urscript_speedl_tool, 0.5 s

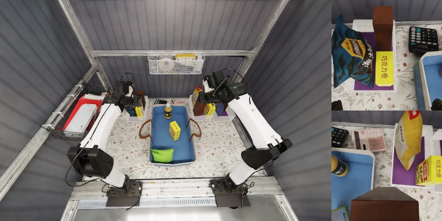R 225 466 473, -6 77 64, 100 1 8, 42. L -218 516 505, 1 71 71, 100 0 -1, 88. Camera 797, -1 77 63, 100 1 0

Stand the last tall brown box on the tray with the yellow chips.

speedl(in_tool([-0.024, 0.070, 0.081, -0.02, 0.02, 0.07]), a=5) # right
rq_move(157) # right
speedl(in_tool([0.000, 0.000, 0.000, 0.00, 0.00, 0.00]), a=5) # left
rq_move(0) # left
